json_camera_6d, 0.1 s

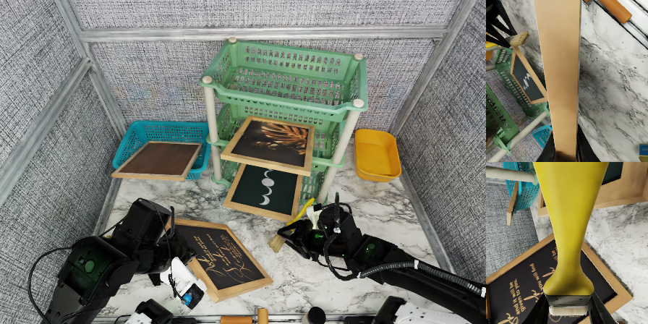R 120 212 788, -72 6 69, 51 72 48, 37. L -124 215 640, 44 27 86, -65 76 10, 14. Camera 893, -1 -64 -77
{"right": {"position": [0.120, 0.212, 0.788], "rotation": [0.464, -0.696, 0.547, 0.512, 0.715, 0.475], "gripper": 0.037}, "left": {"position": [-0.124, 0.215, 0.640], "rotation": [0.621, 0.598, -0.508, -0.646, 0.757, 0.101], "gripper": 0.014}}

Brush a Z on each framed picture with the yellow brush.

{"right": {"position": [0.112, 0.209, 0.783], "rotation": [0.439, -0.727, 0.528, 0.506, 0.686, 0.524], "gripper": 0.000}, "left": {"position": [-0.124, 0.215, 0.640], "rotation": [0.622, 0.596, -0.508, -0.645, 0.758, 0.100], "gripper": 0.000}}
